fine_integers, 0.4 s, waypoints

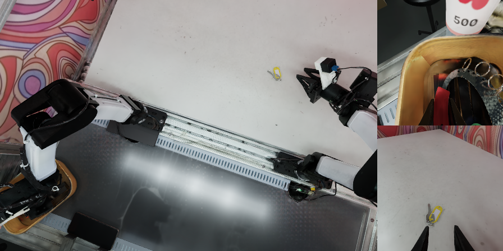R 293 -187 100, 48 76 -43, 85 -53 0, 30. L -409 507 57, -61 32 -72, 54 84 -8, 18. Camera -113 76 882, 15 5 -99, 33 -95 0
29300,-18710,9996,-20104,-11096,-12616,3028,-40936,50674,5689,-7076,-22815,-1781,1842

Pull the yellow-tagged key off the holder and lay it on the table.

29278,-18710,10203,-20067,-11079,-12643,2954,-40164,50387,4512,-7353,-23119,-1693,0
